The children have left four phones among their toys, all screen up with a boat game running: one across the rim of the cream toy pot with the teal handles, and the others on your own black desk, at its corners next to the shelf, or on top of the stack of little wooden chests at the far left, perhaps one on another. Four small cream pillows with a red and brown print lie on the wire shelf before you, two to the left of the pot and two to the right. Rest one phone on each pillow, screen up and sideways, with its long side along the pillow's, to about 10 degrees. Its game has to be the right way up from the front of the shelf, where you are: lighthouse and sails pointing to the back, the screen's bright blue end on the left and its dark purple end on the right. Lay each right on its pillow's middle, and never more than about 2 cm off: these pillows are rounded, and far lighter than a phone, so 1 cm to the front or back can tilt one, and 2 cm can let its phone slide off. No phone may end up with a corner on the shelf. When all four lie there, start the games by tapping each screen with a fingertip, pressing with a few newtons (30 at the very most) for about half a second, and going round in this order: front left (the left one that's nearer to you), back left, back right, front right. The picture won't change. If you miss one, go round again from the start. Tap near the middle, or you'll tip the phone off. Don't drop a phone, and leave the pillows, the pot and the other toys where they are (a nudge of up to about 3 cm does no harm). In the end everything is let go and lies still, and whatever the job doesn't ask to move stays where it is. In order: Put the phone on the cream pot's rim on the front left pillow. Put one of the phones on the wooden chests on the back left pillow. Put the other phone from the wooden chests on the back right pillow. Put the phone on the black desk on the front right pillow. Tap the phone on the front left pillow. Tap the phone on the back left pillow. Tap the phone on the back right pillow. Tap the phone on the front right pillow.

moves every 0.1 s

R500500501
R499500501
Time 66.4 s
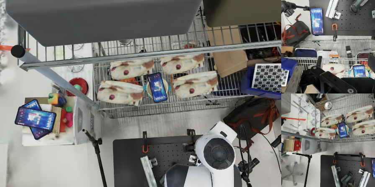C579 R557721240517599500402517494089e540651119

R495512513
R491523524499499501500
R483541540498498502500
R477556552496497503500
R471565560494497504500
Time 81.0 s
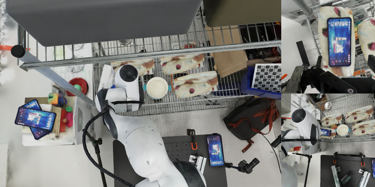C579 R470786309480598504518500598089e514659211

R528414435498499496500
R524417433498499496500
R521419432498499496500
R515420431499499496500
R511421432499499496500
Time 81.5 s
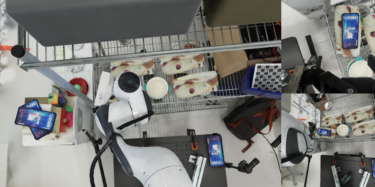C579 R476751290484599502518501598089e530642187

R504423432500499496500
R498425433500499496500
R488428436501499495500
R481431439501500495500
R467438447501500494500
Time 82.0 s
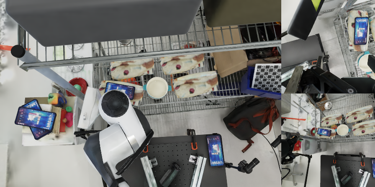C579 R469723268485599501517502598089e542638168

R456443456501500494500
R442456471501500494500
R431468484501500494500
R423485498501500493500
R416498509500501493500
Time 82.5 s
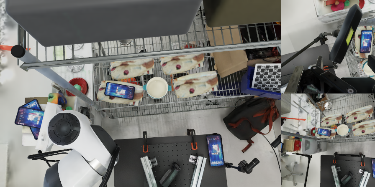C579 R447706255486599502517500599089e539638167

R413512518499501493500
R412521523499501494500
R414530526499500494500
R416536527500500494500
R419542527500500495500
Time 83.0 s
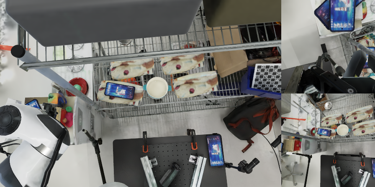C579 R415713258489599501517501599089e517644184

R422547526501501496500
R430550525501501496500
R437552523501501497500
R451547520
R464542518e460542516
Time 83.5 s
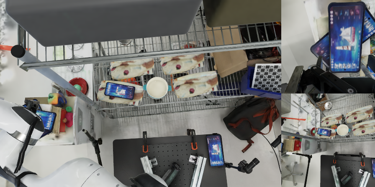C579 R390735264492600499518502598089e495661198

R478528515e472528507
R487517511
R491506506
R494500505
R496498505
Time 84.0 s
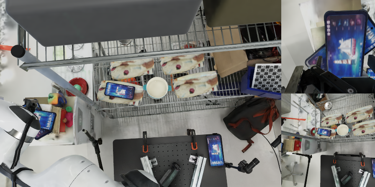C579 R386741266494600501518500598089e489667200

R497499504
R497501504
R498502503
R498502503
R498502502
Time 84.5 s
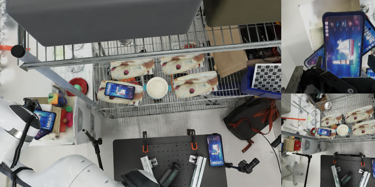C579 R386741267493600501519500598089e489667200

R498501501
hold
hold
hold
hold
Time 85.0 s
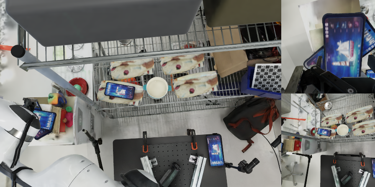C579 R385741267493600501518500598089e489667200

hold
R500505501
R499509501
R499513501
R499515500
R500514500
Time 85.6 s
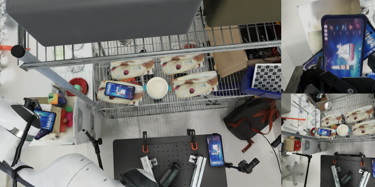C579 R384743268493600501518500598089e488668200

R501512499e495501494
R502506498e496498491
R503501497
R504499496
R504499497
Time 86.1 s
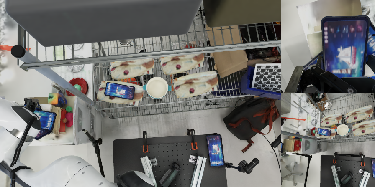C579 R384746268493600501518500598089e486669199

R505500498
R505500498
R505500498
R505500497
R505500497
R504500497
R504499497
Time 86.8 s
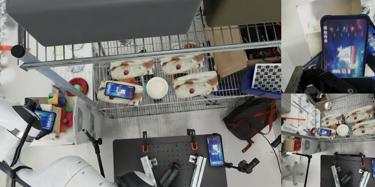C579 R384746268493600501518500598089e486669199

R503498497
R503498498
R501498498
hold
hold
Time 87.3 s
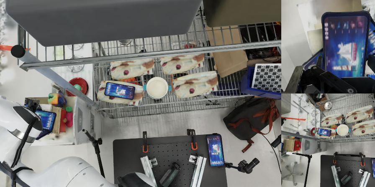C579 R385745267493600501518500598089e487668198

hold
hold
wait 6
R499501501500500500460
R499501501500500500460
R499501501500500500460
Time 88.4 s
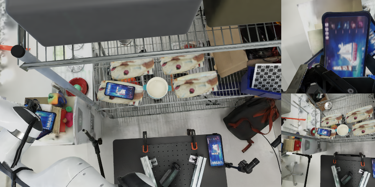C579 R385745267493600501518500598079e487668198

R499501501500500500460
R499501501500500500460
R499501501500500500460
R499495501e495502494
R499490501e495502494
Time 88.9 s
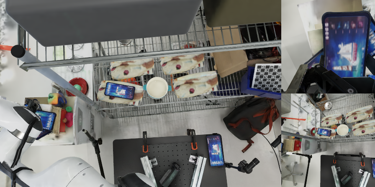C579 R385745267493600501518501598079e487668198

R499481501
R499472501
R501471500
R502473500
R503481499
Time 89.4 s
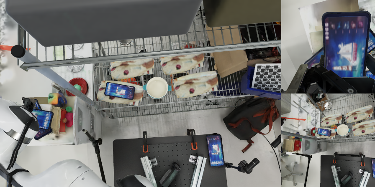C579 R384739268492600502518500598079e487668197

R504487499
R504491498
R504493498
R504493498
R504493499
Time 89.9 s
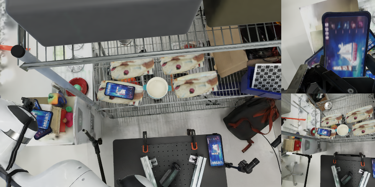C579 R384738268492600501518500598079e487668197

R503493499
R501495500
R500497500
hold
hold
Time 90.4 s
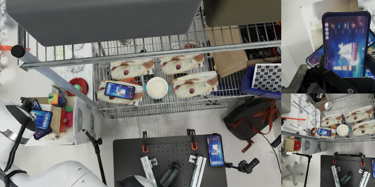C579 R385736267493600501518500598079e486668196

R500502501
R500502501
hold
hold
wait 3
R500492500
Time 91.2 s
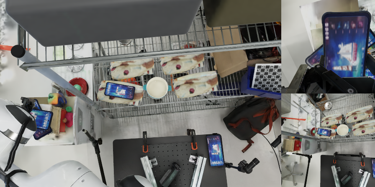C579 R385737267493600501518500598079e486668196

R500483499
R507462495500497500490
R514443490500495499490
R533434483501482498490
R550431477502469498490
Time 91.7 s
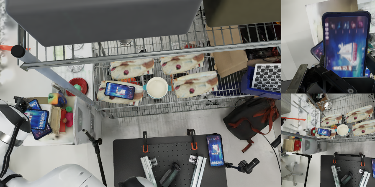C579 R387722265493600501507500600079e489665195

R569443476502458496490
R583456476503453495490
R595472476503451495490
R601482476502451495490
R606491477502451495490
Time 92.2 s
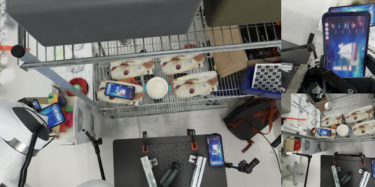C579 R409705262495600499456498590079e506650188

R607495479503452496490
R607502483503453497490
R605507486504453499490
R602516493504452499490
R600522499504451499490
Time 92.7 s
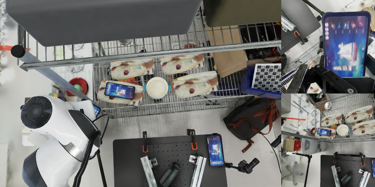C579 R445702259499600497413501550079e531639176

R591534507504450499490
R582542514504449500490
R565554524504449500490
R552563531504449499490
R536570539504450499490
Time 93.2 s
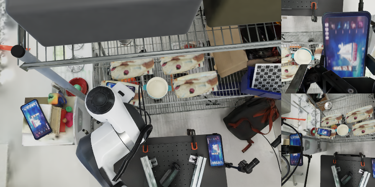C579 R474716267499600496401499489079e545638172

R524574544504452498490
R513576551504454497490
R504576554504455497490
R496576557503457498490
R493574560502458498490
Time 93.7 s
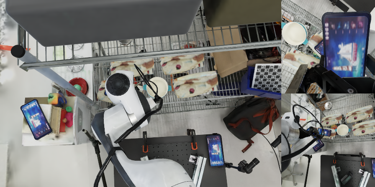C579 R481746286500600499426500433079e531641184

R492571566502459498490
R493569571502459498490
R495568576502459498490
R495567578501459498490e463555572
R496566580501460498490e474562574
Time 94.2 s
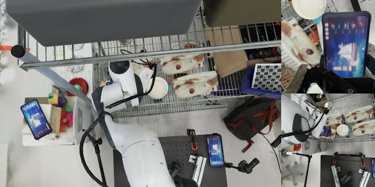C579 R481770310503600500469501405079e513655205

R497564581501462499490
R498562581501467501490
R499561580501471501490
R499561575500477501490
R500561569499482501490
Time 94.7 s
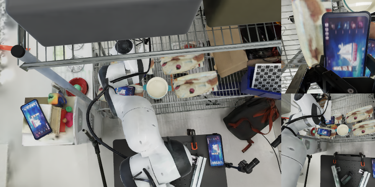C579 R484792336503600502506501400079e509680228

R498559556499489501490
R498557547500493501490
R496551534500496502490
R495545525
R494533516
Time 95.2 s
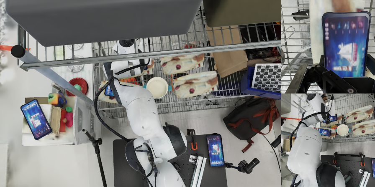C579 R485812349504600501514501401079e511705239

R495523511
R496511507
R497503505
R498498503
R499498502
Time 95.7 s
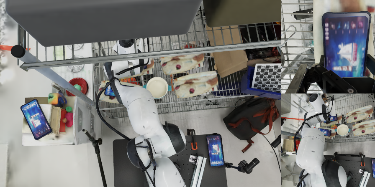C579 R484817351503600502515502401079e511712240

hold
hold
hold
hold
hold
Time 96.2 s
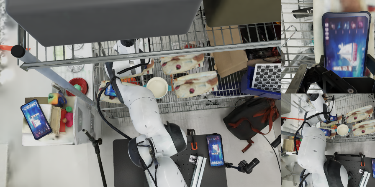C579 R484817352501600501514501401079e512713241

hold
hold
hold
hold
hold
hold
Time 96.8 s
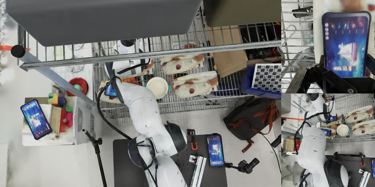C579 R483817351501600501514501401079e513713241

R501500500500500499514
R501500500500500499510
R501500500500500499510
hold
R501494498
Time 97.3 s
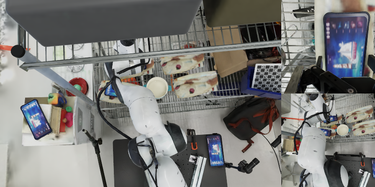C579 R483816352501600501515501401089e512712241

R500487497
R499467489
R497449481
R495434464
R495427449
